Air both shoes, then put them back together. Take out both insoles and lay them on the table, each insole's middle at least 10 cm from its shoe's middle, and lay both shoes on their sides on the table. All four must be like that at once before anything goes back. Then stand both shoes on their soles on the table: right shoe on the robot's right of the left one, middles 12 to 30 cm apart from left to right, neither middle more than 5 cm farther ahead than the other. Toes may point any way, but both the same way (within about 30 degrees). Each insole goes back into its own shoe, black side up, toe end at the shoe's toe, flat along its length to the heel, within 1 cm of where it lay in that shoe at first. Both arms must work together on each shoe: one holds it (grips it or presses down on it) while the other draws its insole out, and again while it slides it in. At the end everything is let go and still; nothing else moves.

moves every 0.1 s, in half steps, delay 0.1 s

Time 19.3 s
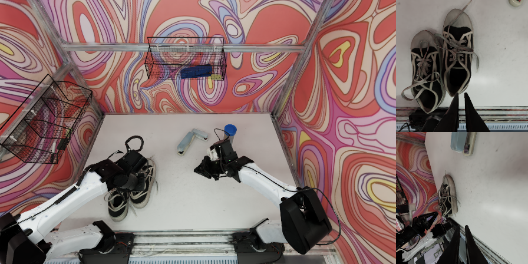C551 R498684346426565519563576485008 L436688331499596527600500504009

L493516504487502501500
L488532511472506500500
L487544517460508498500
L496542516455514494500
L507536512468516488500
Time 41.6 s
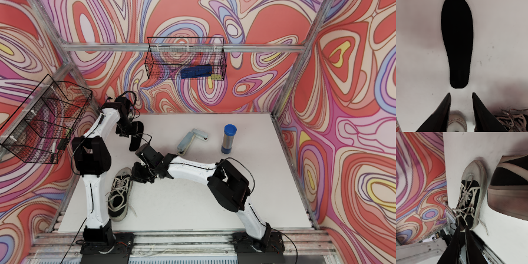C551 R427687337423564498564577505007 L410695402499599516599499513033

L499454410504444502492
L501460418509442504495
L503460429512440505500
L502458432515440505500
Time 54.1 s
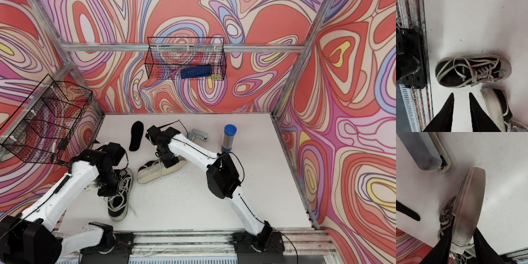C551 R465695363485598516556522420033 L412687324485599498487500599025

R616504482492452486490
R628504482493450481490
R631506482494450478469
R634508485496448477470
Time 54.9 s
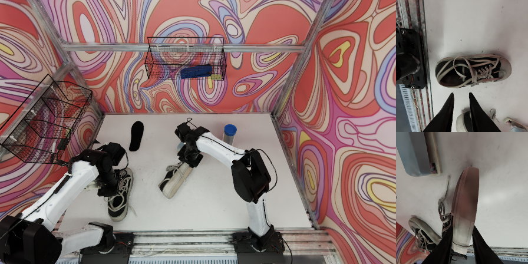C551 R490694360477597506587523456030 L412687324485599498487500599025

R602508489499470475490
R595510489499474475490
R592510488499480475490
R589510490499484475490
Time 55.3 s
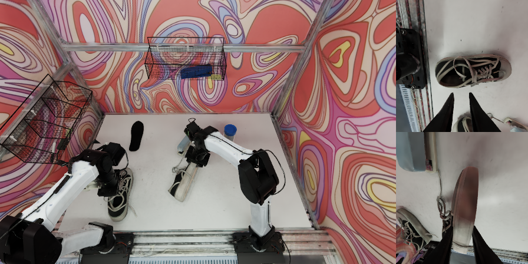C551 R496694359476597503593524472030 L412687324485599498487500599025

R580516491498492473490
R571522491498498473490
R568524491498502473490
R567530492496504472490
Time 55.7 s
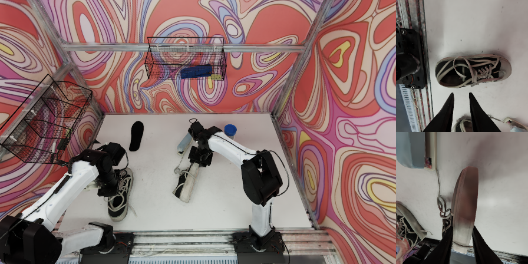C551 R498694359474597504594526477030 L412687324485599498487500599025

R568536493496506472490
R565540493495506471490
R565540493495506471540
R565538493495506471540
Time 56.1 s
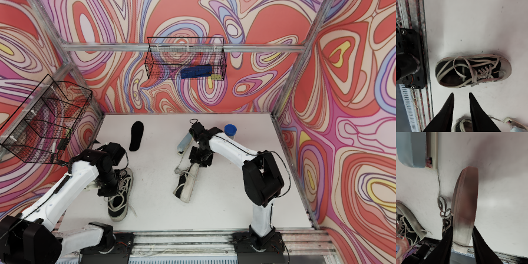C551 R499695359475597504594526477037 L412687324485599498487500599025

R562538495495506471540
R544526496497504479513
R538526494495504480507
R534524494494502482500
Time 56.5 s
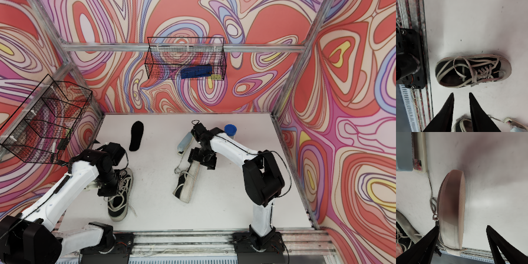C551 R502696359479598504595521476080 L412687324485599498487500599025

R533524493494502482500
R533522493494502482500
R531522494494502482500
R531522494494502482500
R531522494494502482500
R531522494494502482500
R531522494494502482500
R531522494494502482500
R531522494494502482500
R531522494494502482500
R531522494494502482500
R531478494494502482500
R531432494494502482500
R512408489497500490491
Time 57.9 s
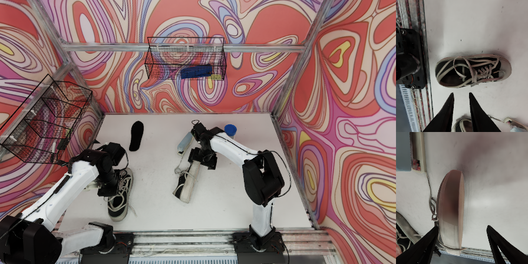C551 R505695358484599502596516475080 L412687324485599498487500599025

R480396486502498503491
R447428473501494513470
R423456463501492522475
R404472461503490529487
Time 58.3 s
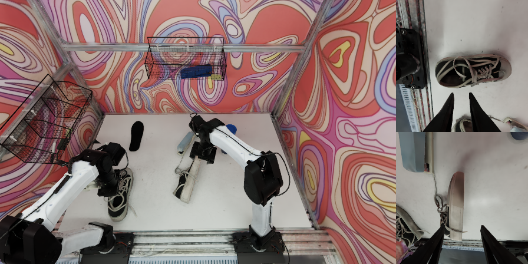C551 R501685357484599503596516478047 L412687324485599498487500599025

R394476469504492535475
R388476474506492538475
R386474478507494540487
R410474485506496534500
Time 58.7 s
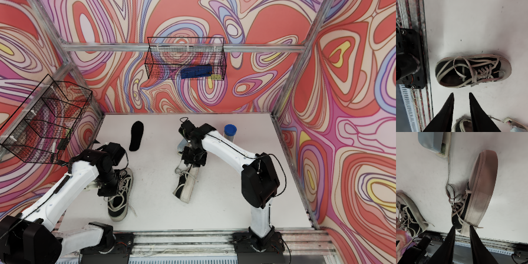C551 R488686352474597502595526484022 L412687324485599498487500599025

R410474485506496534485
R405476483507494535485
R390478478506492538494
R408478481504494535500
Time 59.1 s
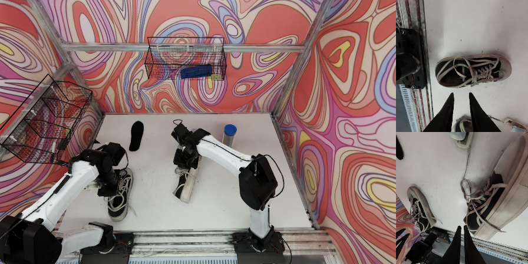C551 R477686349464593503592536488003 L412687324485599498487500599025

R406478485504494535500
R403482484504494535500
R388484477503490537500
R406482478502492531500
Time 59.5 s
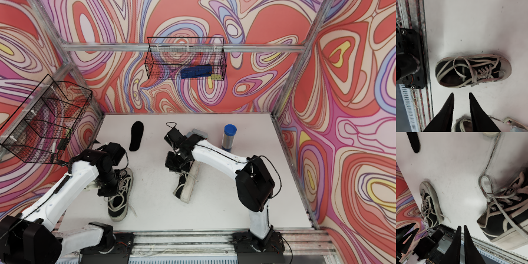C551 R466687347454589504588546492003 L412687324485599498487500599025

R406480480501492534500
R402478482502492536500
R388478477504490539500
R406478478503490533500
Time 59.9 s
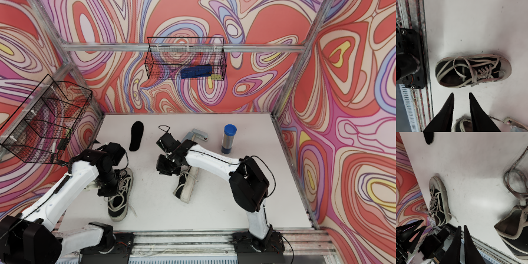C551 R455688344445583503583555495003 L412687324485599498487500599025

R405476476504490535500
R402472478503490537500
R394474476503488537500
R407474475501488534500
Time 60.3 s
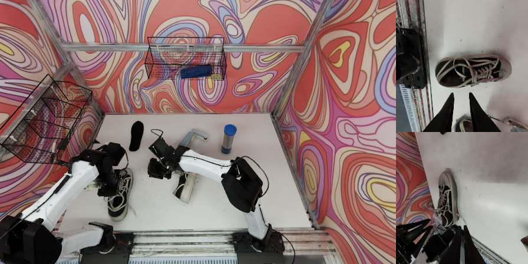C551 R444690341437578502578563500003 L412687324485599498487500599025

R415466480503490533500
R420452486504492535500
R420450486506492534500
R425452486504492530500
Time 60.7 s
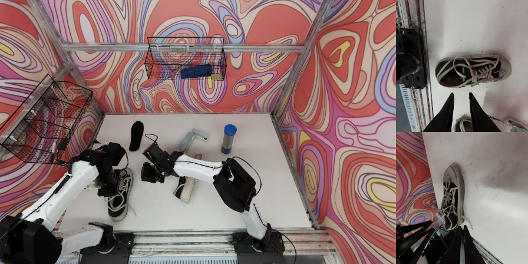C551 R437692339432573501573568502003 L412687324485599498487500599025

R432452486503492529500
R438448489503492529500
R443448489502492527500
R445448488503492526500
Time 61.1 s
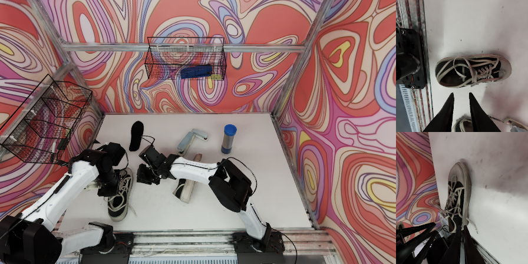C551 R433692338429570501570571503003 L412687324485599498487500599025

R444450486503492526500
R445452485502492524500
R451452487501492522500
R459450489501492522500
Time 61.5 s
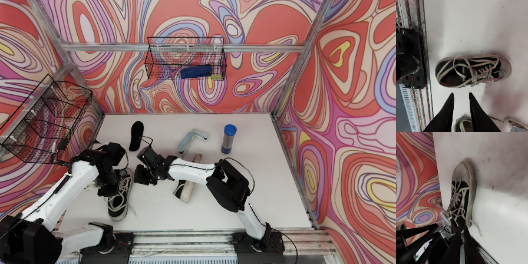C551 R429692337427568500568573504003 L412687324485599498487500599025

R463450489500494521500
R466450489502494520500
R468452488501494518500
R468452488501494518500
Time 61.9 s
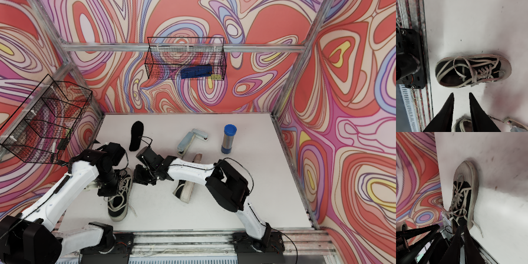C551 R428691337426567500567574504003 L412687324485599498488500599025

R472456491501494518500
R481468495501496513500
R492482498501498506500
R497490499
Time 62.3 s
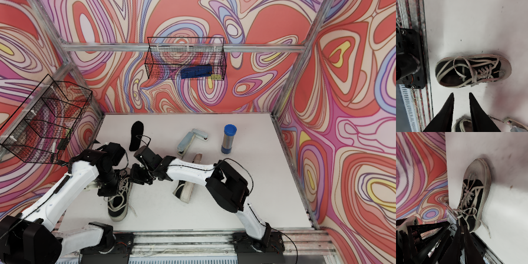C551 R425687336421562498562579506003 L412687324485599498488500599025

R498492501
R500496500
hold
hold
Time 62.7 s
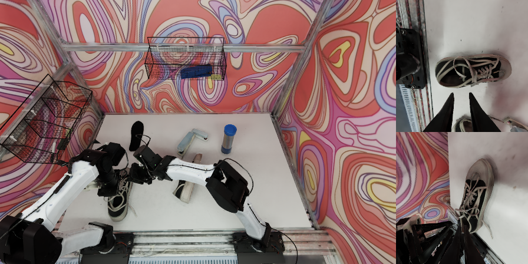C551 R424686336421561499561579506003 L412687324485599498488500599025

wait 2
R485518513 L495508499500494493500
R466538529 L490514499502488487500
R454554540498502497500 L486520499503484485500
R453580543497502490500 L488520503506484483500
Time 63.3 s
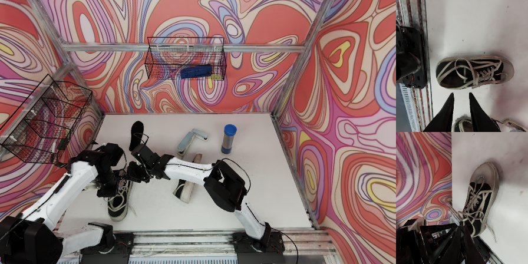C551 R419686339419559499559580508003 L411689323488599496482502598025

R459588545496502489500 L490520506509486479500
R463578540497502490500 L493520508510488481500
R468578525498502492500 L496524509509492483500
R473580513498502492500 L500528512507496489500
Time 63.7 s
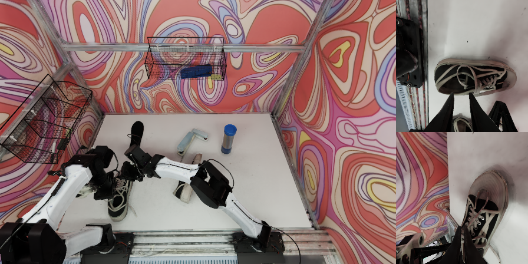C551 R410696344420561499560579507003 L409693322497600496474503596025

R485586502498502492500 L502534511508498493500
R493588495498502492500 L503536512507500496500
R504582491 L501534513507500496500
R511578491 L499528514508500498500
